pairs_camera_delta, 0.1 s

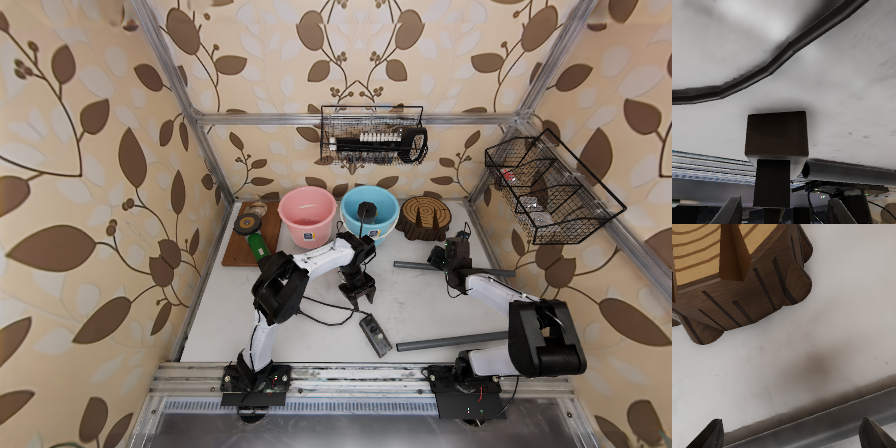R 389 118 931, 18 -14 97, 89 43 -11, 72. L 88 259 829, 29 87 39, 86 -42 29, 46. Camera 888, -1 -63 -77

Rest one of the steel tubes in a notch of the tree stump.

R: position x=+10 y=+3 z=-3 rotation rx=-6.9 ry=+2.4 rz=+13.0 grip=-5 | L: position x=-19 y=-33 z=-4 rotation rx=+9.6 ry=-6.1 rz=+6.1 grip=+1
